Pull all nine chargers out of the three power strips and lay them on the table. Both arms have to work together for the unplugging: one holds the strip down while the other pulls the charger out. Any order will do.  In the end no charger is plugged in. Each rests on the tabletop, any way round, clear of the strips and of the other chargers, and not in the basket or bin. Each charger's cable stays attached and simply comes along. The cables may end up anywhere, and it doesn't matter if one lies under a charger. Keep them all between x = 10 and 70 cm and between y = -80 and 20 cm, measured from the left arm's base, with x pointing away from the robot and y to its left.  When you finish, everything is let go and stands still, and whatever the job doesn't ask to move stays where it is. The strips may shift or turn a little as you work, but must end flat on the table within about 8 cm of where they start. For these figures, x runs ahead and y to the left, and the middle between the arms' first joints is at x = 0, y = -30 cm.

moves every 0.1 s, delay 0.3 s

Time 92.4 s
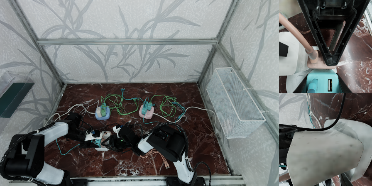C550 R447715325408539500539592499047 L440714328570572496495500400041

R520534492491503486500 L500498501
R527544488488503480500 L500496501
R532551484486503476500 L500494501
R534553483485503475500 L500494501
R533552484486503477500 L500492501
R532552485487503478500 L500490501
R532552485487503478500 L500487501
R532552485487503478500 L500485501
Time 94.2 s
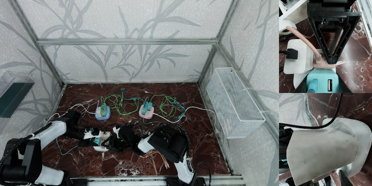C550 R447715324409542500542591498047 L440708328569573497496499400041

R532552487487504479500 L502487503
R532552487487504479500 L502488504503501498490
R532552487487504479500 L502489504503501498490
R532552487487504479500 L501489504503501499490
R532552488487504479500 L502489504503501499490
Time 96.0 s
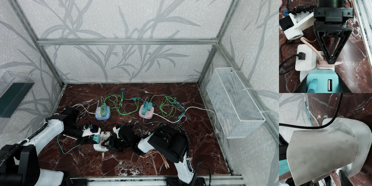C550 R447715324409542500542591498047 L439701329567575499499500400041

R532552487487504479500 L447522483491484534490
R532552487487504479500 L446525480490484534490
R532552487487504479500 L445527478490483534490
R526542490490503482500 L445529476490483535490
R521533492492502486500 L446528477491483535490
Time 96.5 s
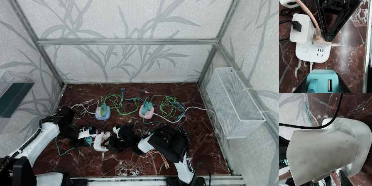C550 R447715324409542500542591498047 L427702325541591502515496401041

R516524494494502489500 L447529478491483535490
R512518495495501492500 L450529481492484534490
R511517496495501492500 L459523485494488528490
R508511497497501494500 L465522490496490525490
R505506498498501496500 L469522493497492522490
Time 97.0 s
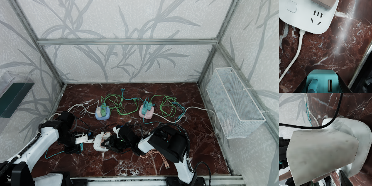C550 R447715324409542500542591498047 L414711317511599496534493406041

R503503499499500498500 L472523493497493520490
R501499500 L474520493497494518490
L477514495499496515490
R502497500 L480513496499497513490
R504495500 L481514496499498511490
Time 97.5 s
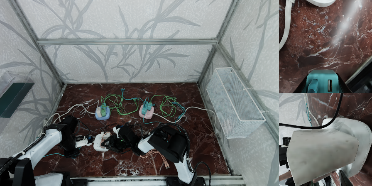C550 R447715324409542500542591498047 L409716315497600493542495409041

R505494499 L482514495498498511490
R506491499 L483512494498499510526
R506488500 L483509495498499510526
R506488500 L484507494498499510519
R505488500 L484507494498499510500
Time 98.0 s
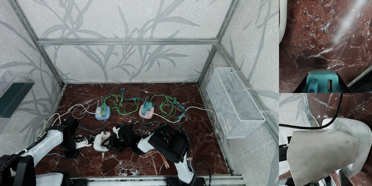C550 R447715324410543499543590497047 L408719315493600493544497410046

R503488501 L484507493498499510500
R503488501 L484507493497499510500
R503488501 L485505494498499509500
R503488501 L488503497499499507500
R502489502502500503500 L491501499500499505500
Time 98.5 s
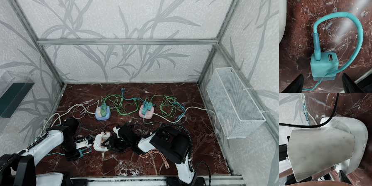C550 R448715324411545499545589496047 L407721314491599493544497410065

R501491502502500503500 L495500500
R501496500 L498499500
R500497500
R499495501
R498494502502500503500
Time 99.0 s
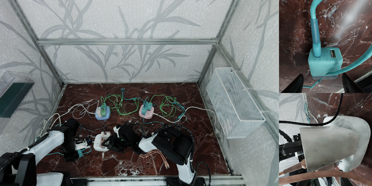C550 R449713323411545499545589496047 L404721314484598492545500410065

R498495502
R499497501
hold
hold
hold
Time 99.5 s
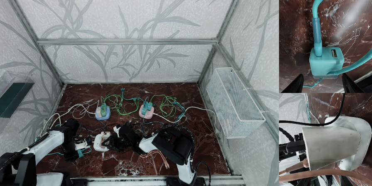C550 R448712324410543500543590497047 L404721314484598492545500411065

hold
R501500500502501495500 L502496500498497496500
R502500500504503492500 L502492500495494492500
R504497500507506486500 L504481502492489487500
R505496501510508481500 L507472504491487483500
R504496498512509478500 L513466504490487480500
